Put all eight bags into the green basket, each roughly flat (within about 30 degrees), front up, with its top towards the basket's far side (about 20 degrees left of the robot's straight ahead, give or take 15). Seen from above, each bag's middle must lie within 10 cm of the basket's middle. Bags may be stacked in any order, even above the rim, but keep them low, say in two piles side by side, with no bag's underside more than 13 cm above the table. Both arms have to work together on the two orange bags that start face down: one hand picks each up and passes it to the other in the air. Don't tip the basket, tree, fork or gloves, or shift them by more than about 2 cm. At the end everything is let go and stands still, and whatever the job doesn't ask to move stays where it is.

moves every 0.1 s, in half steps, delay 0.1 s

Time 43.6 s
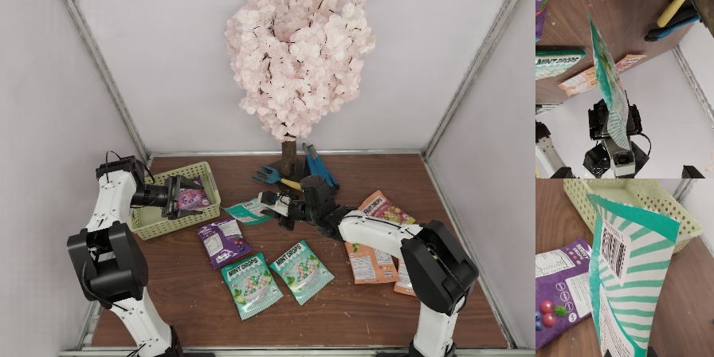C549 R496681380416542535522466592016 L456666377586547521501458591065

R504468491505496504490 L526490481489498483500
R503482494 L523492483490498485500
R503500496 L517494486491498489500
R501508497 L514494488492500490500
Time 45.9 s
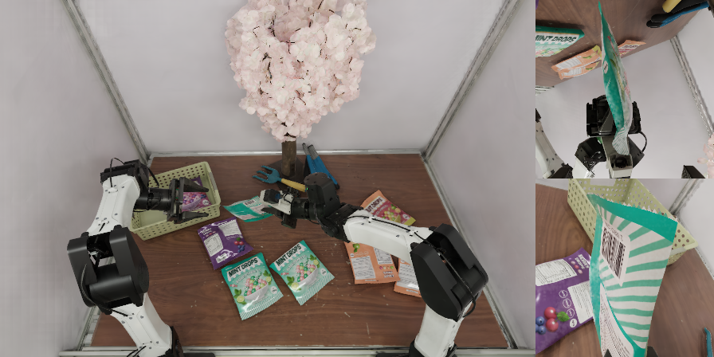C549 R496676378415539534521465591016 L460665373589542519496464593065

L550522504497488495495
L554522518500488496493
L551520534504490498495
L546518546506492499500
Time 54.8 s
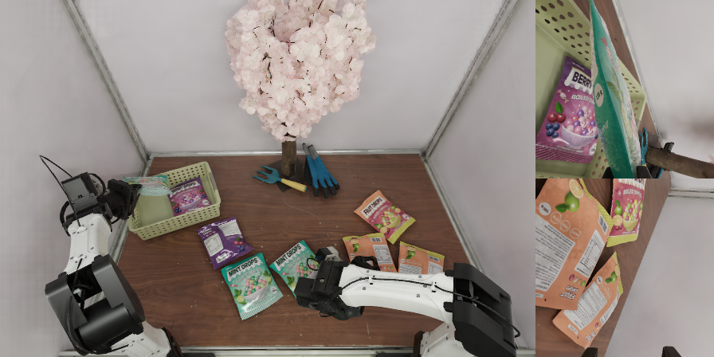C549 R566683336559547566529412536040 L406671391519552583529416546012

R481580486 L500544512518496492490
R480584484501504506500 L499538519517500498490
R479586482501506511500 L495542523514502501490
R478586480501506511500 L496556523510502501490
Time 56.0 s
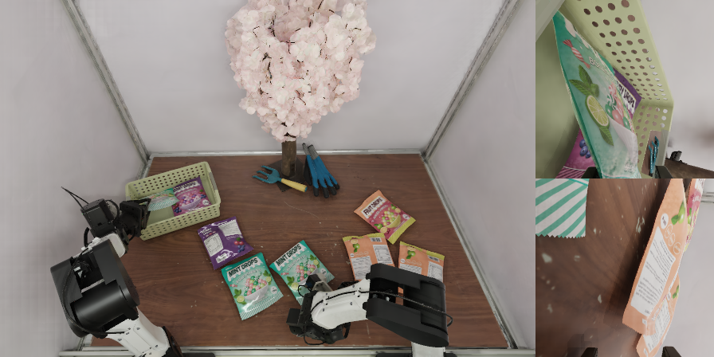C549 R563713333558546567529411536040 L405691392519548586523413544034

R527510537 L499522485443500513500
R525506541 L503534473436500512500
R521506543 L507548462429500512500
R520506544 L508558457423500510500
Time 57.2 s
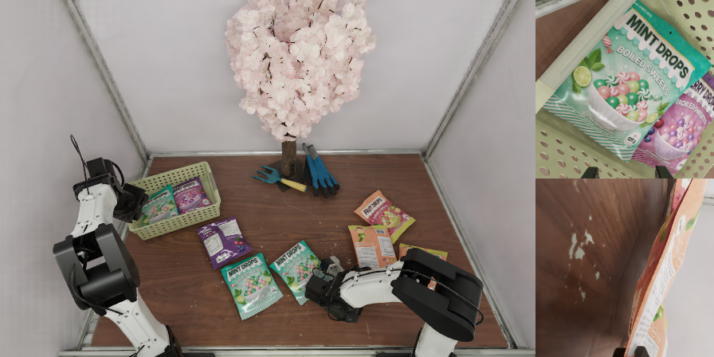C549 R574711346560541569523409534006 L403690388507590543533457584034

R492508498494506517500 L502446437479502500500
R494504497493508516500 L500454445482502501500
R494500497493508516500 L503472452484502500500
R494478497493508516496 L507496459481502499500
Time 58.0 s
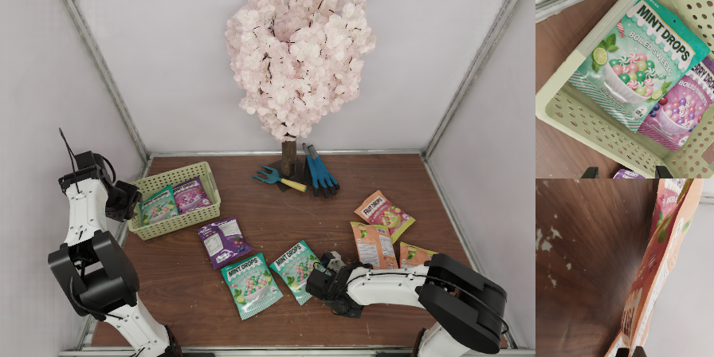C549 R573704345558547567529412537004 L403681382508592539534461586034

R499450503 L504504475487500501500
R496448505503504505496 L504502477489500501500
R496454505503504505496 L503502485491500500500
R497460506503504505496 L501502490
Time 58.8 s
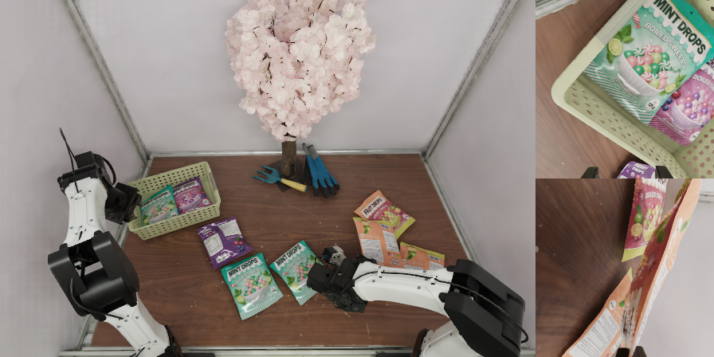C549 R574696344559547566527412539004 L403681378508594533534466588034

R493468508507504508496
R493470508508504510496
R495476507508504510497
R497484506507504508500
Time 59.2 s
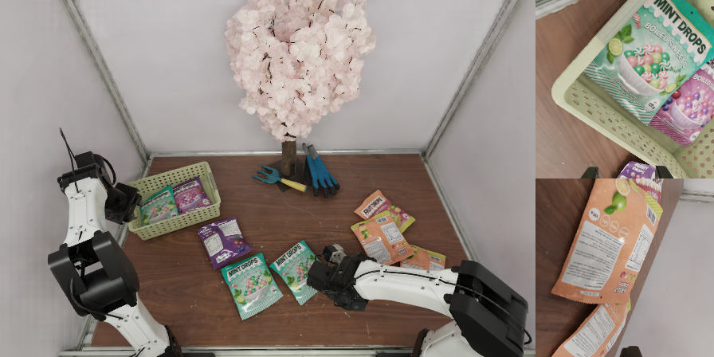C549 R574694344559547566527412539000 L403681378508594533534466588034

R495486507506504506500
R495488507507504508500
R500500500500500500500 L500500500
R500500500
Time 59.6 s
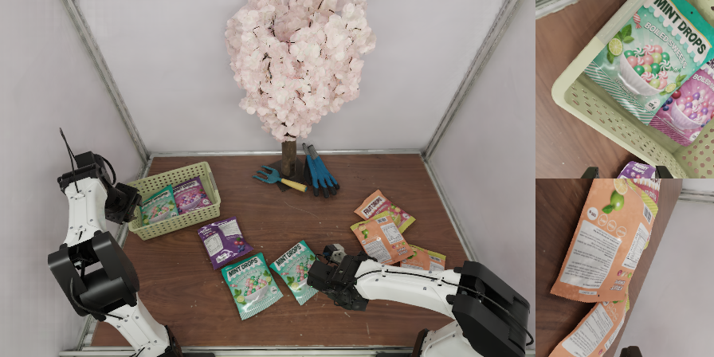C549 R573693344559547566528412538000 L403681378508594533534466588034

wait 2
R506502503496496500500
R511504508492494502500
R521508518482488505514
R527514524474482507506
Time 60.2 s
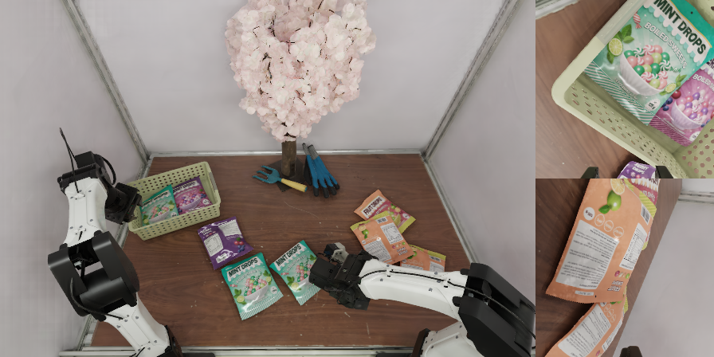C549 R576692346558549566528413540002 L403681378508594533534466588034

R527520528466474509506
R519524535462466510500
R516526541457460510507
R513528548455454513500
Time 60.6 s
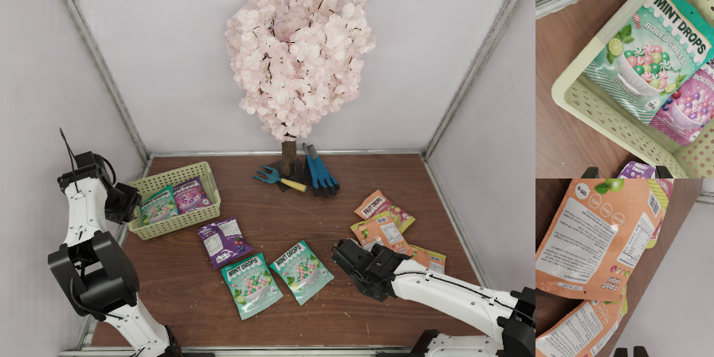C549 R584692348553559561529420552008 L403681378508594533534466588034

R514530550453450514506
R509530550452446517500
R506528552453444519506
R502518558455442522505
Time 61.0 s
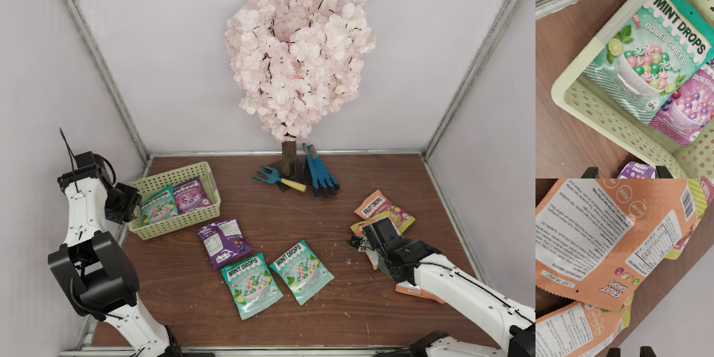C549 R594696353543575550525436573015 L403681379508594533534466588034

R502514565459442525507
R504514562459442525505
R507518553457442526500
R508520548456444524500
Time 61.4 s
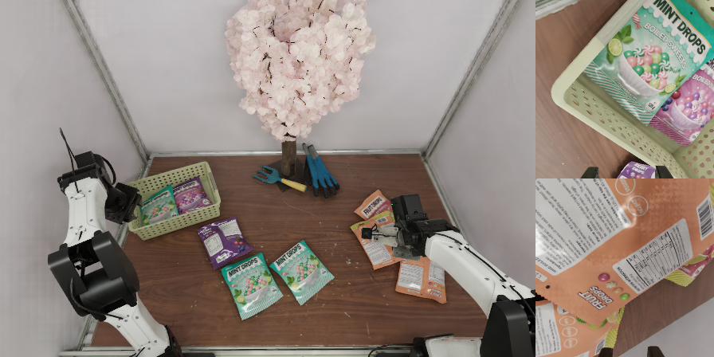C549 R602698363527589536515459590023 L403681379508594533534466588034

R511520544454444525500
R512522539454446525500
R517522534454448525500
R519524531453450526500
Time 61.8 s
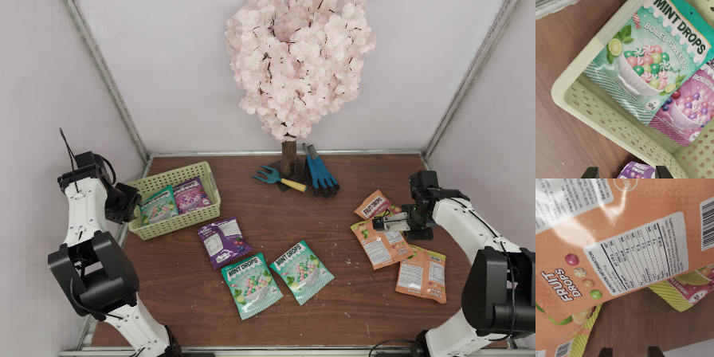C549 R608699370516596522501478597023 L403681379508594533534466588034

R512534521459456525500
R504544511464462522500
R489562492474472519500
R483572489484480516500
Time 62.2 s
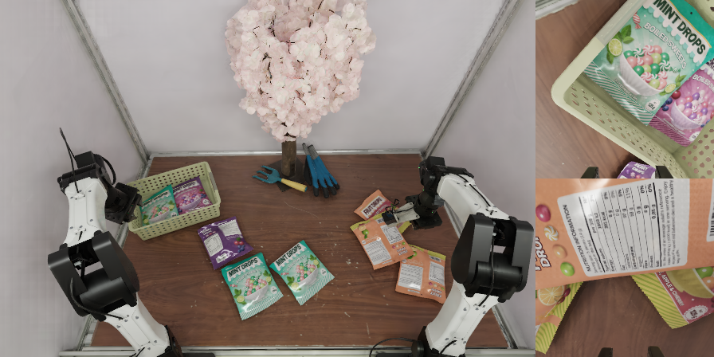C549 R613703376508599506486495599023 L403681379508594533534466588034

R477566492493488516500
R477562495496492514500
R466548496498496513500
R452534497500498512500
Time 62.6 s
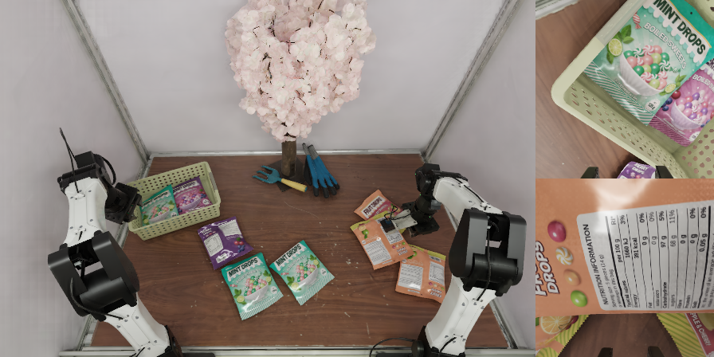C549 R613709374506600501482500598023 L403681379508594533534466588034

R439528488500502512500
R426522486500508512500
R422516486502512512500
R424508490506516511500
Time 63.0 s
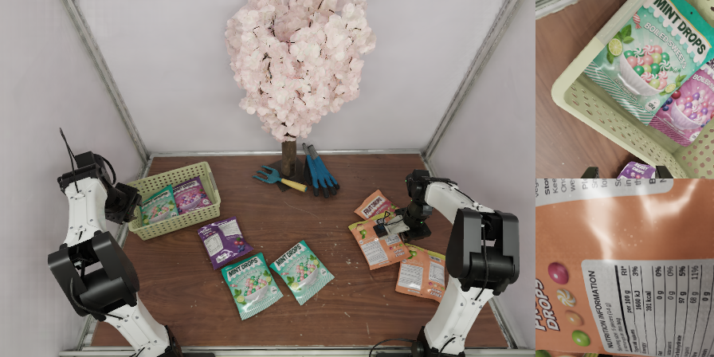C549 R606714371506600498483503599023 L403681379508594533534466588034

R424508494508518510500
R425512496506520511500
R424514499506520511500
R426514498504522511500
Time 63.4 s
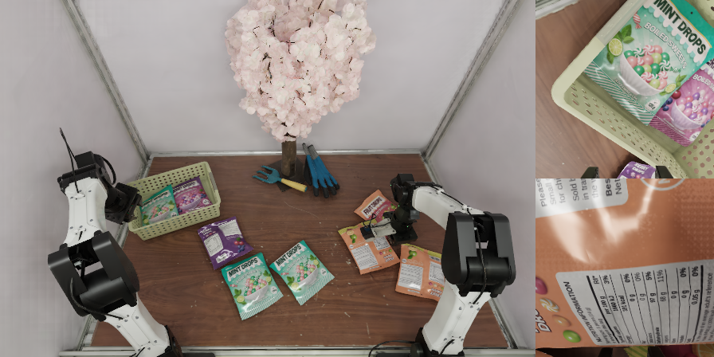C549 R597716369506600499491501600023 L403681378508594533534466588034

R424510499504522511500
R421506498504522511500
R421504498504522511500
R423504497501520511500
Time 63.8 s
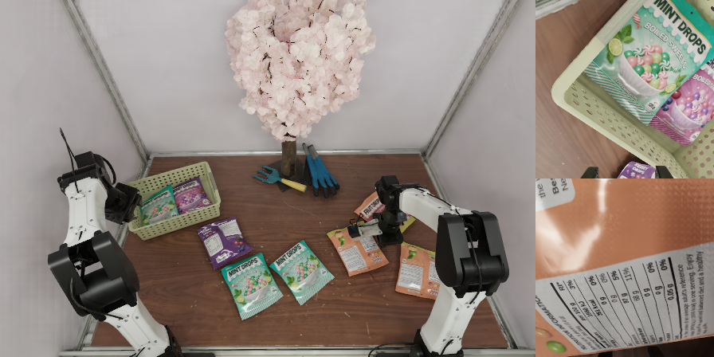C549 R588716369506600500500500600023 L403681378508594533534466588034

R439504497501516511500
R453502498501512511500
R472486499500510512500
R484472500500506512500
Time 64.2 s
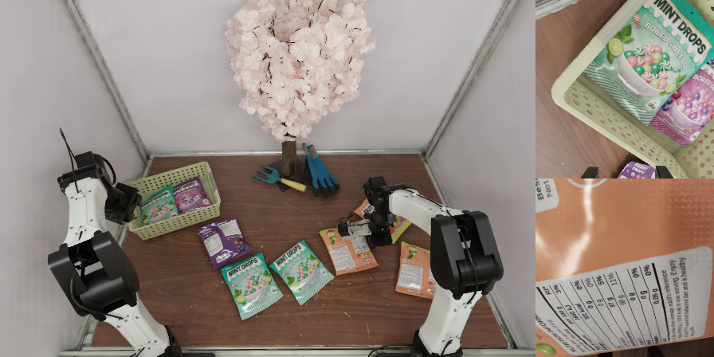C549 R583716369506600501507499600023 L403681378508594533534466588034

R487436498501502511500
R490404499504500511500
R479400487516498509500
R473412472525498509500
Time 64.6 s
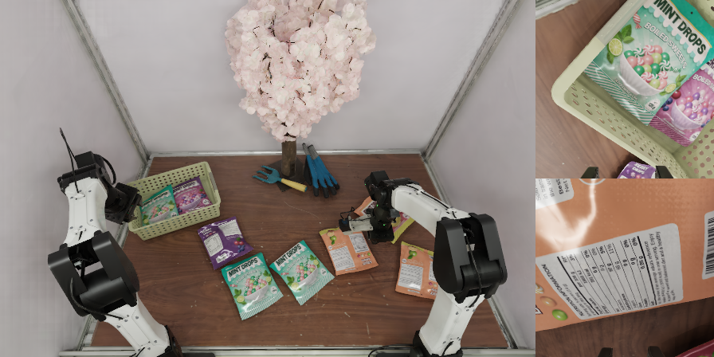C549 R582708369505600503507497600023 L403681378508594533534466588034

R465446453535498506506
R456472449540498503506
R450484459549498503507
R450482475557500503505
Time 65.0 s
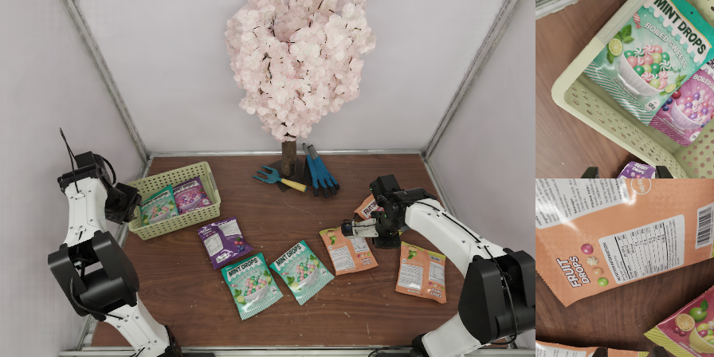C549 R579698360505598519506481598029 L403681378508594533534466588034

R451476486562502505507
R451472490564504504505
R453470489565506506507
R455470488565506506505
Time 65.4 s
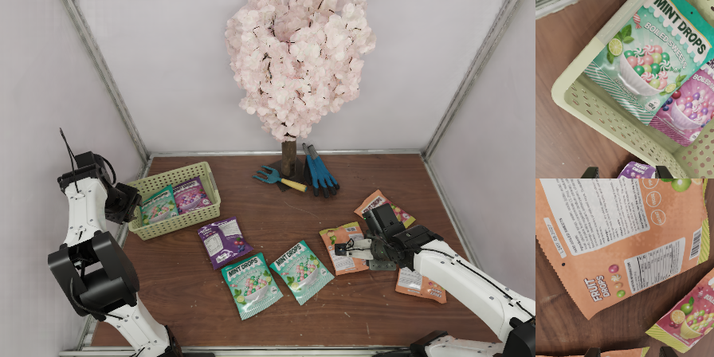C549 R573696352506589544502455590038 L403681378508594533534466588034

R457468487565508506505
R459464488565508506500
R470468500550510507500
R476468502546512509500
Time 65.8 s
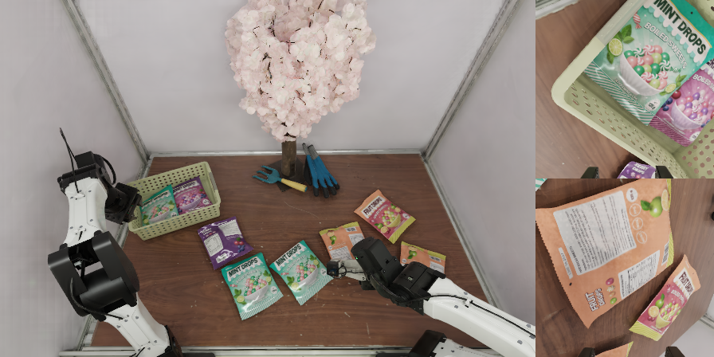C549 R566693345506572569497431572043 L403681378508594533534466588034

R478470501542510509500
R474474494542506509500
R477478496533506509500
R482476501531508510500
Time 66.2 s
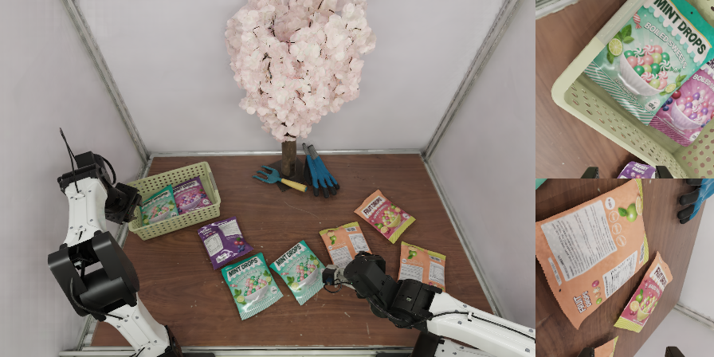C549 R564691343508561579497421561043 L403681378508594533534466588034

R482478501526506511500
R482484496525504509500
R481486494524504510500
R481486494524504510500
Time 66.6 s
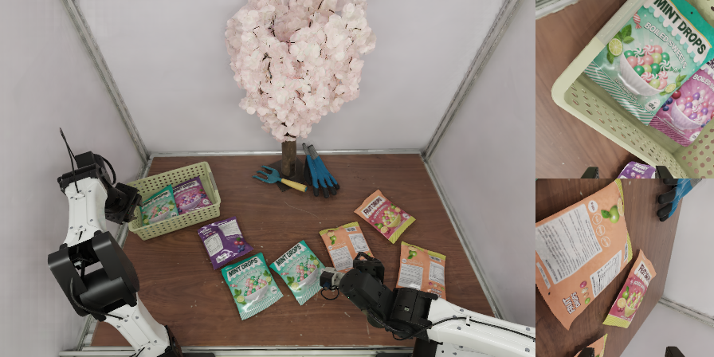C549 R562689342509552585497415552043 L403681378508594533534466588034

R485488497519504510500
R488492500515504510500
R489494501512504509500
R488496502509502509500
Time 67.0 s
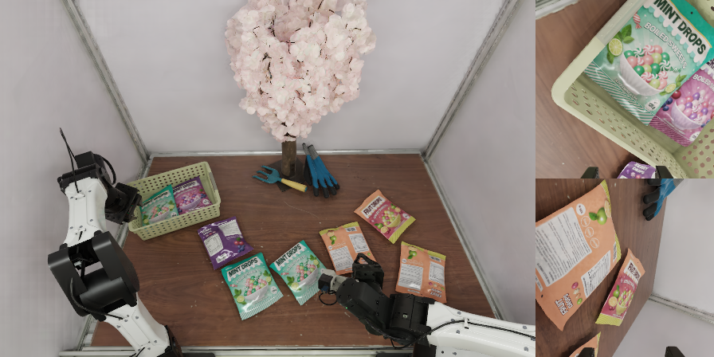C549 R562687341510545589499411545043 L403681378508594533534466588034

R488498502507500508500
R488500502505500509500
R488502502504500507500
R488502502504500507500
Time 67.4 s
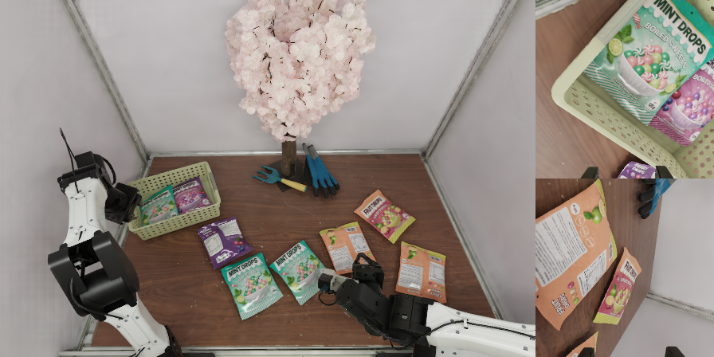C549 R561687341510544589500410544043 L403681378508594533534466588034

R489502501504498507500
R492500502503498505500
R496498500
R496496500
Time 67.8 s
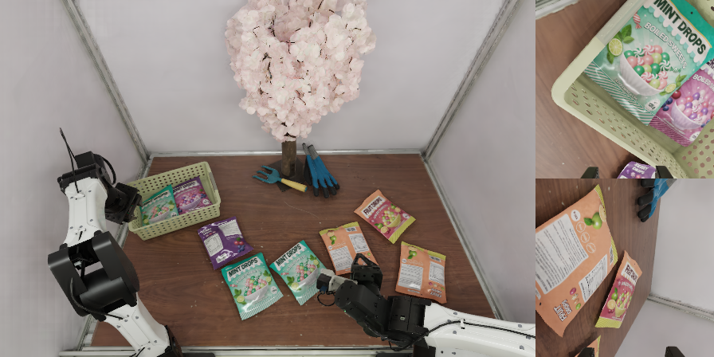C549 R560687341509543590501410543043 L403681378508594533534466588034

R497496499
hold
hold
hold
hold
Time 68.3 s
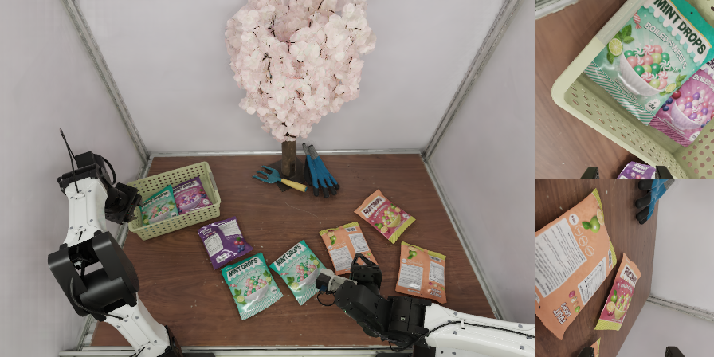C549 R560687341508542590502409542043 L403681378508594533534466588034

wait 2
R500508491
R498516480
R499532464498504501500
R503546452497508499500
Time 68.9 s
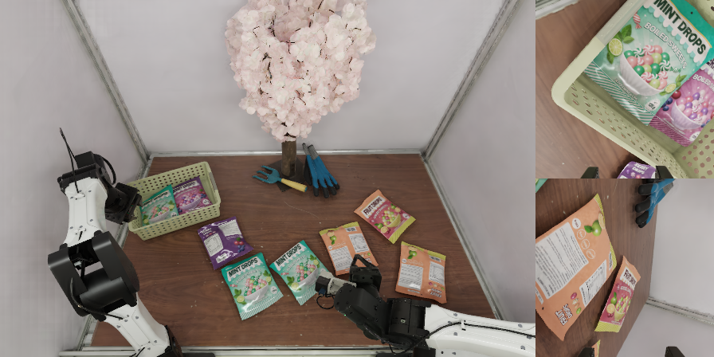C549 R558688338505542591501409542043 L403681378508594533534466588034

R511560462497510499500
R518560479501512502500
R522562506503512505500
R518568520502508504500
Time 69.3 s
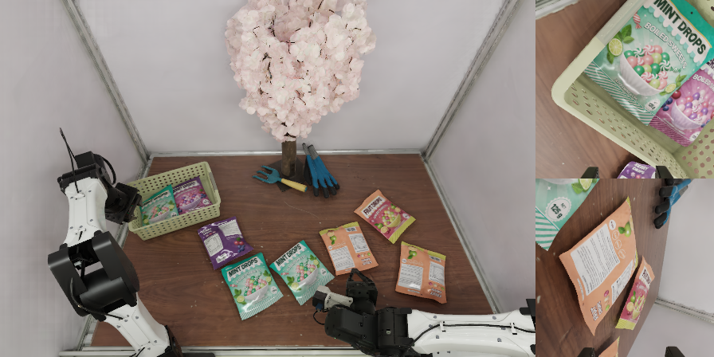C549 R559697333508544590499410544043 L403681378508594533534466588034

R509568529503506505500
R498566533502504508500
R489566526502500508500
R484564520501498511500
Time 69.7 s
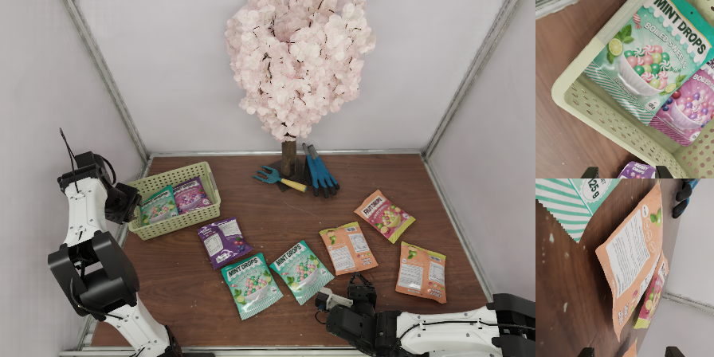C549 R562708337512542590498410543043 L403681378508594533534466588034

R482544521501496513500
R482528526499498514500
R486512537499498514500
R491514542495496507500
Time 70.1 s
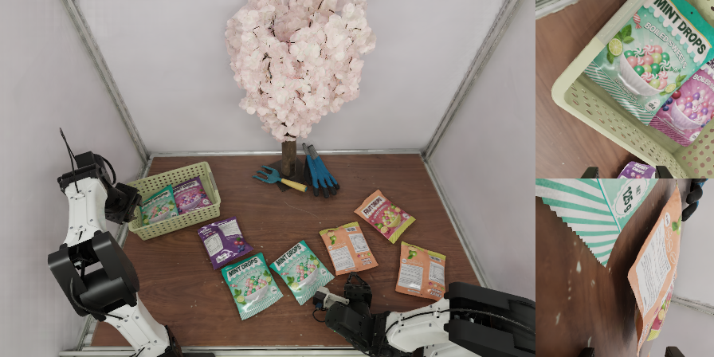C549 R561713341512540591502409540043 L403681378508594533534466588034

R496514546495494503500
R496514546494492501500
R494514547494490501500
R494514547494490501500
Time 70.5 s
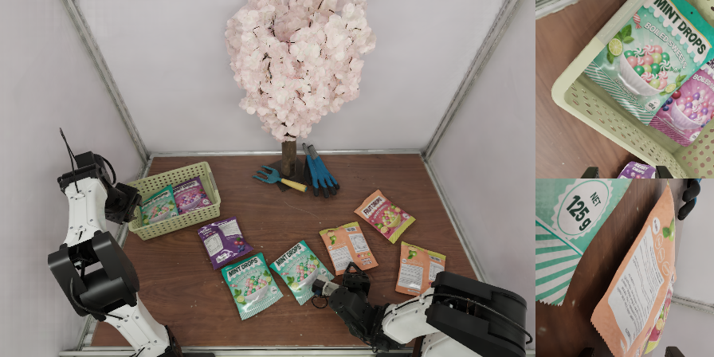C549 R562713348513540591504408540043 L403681378508594533534466588034

R492514539493488499500
R491514533493488499500
R487512521493488499500
R487510514493490499500
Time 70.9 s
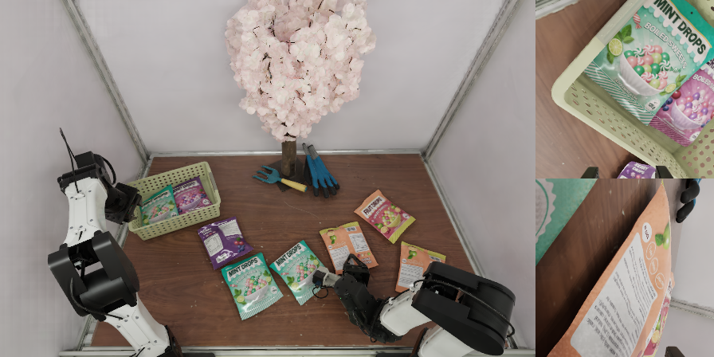C549 R563713354512540591503408540043 L403681378508594533534466588034

R488506507494492501460
R491500505494494501460
R491492505495496503478
R493490504495496503492
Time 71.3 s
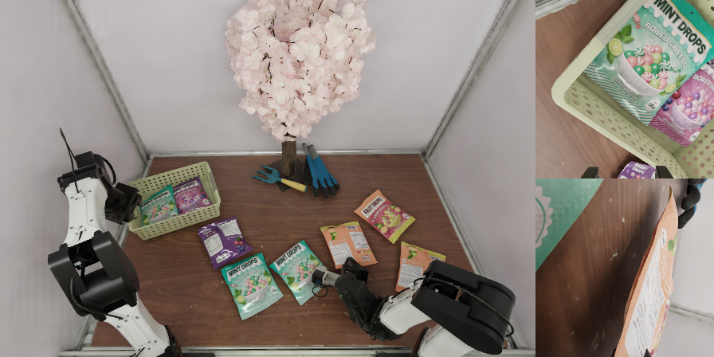C549 R562713354511541591501409541009 L403681378508594533534466588034

R494480506496498505492
R493470508498498505492
R493442508
R493424508
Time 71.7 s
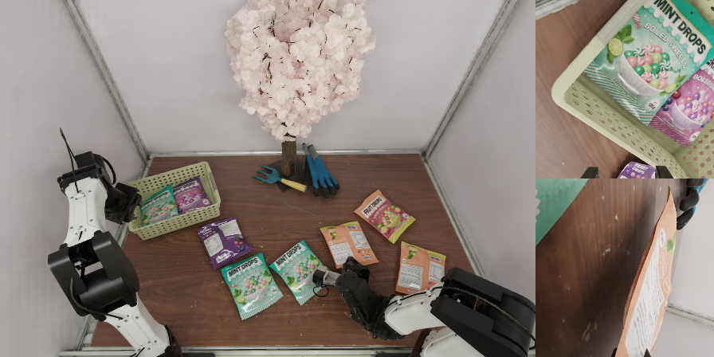C549 R562710354510543590501410543009 L403681378508594533534466588034

R493408508
R497406506
R502440504493500495492
R506472499489500492492
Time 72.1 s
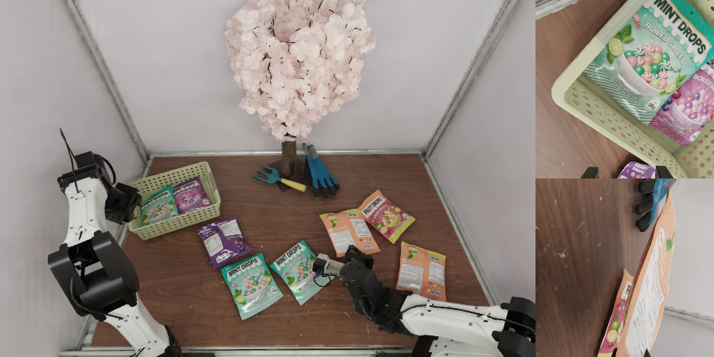C549 R560694355507539592505408539009 L403681378508594533534466588034

R508502498489500492492
R505504502493500495492
R498494505
R496488509501500506492
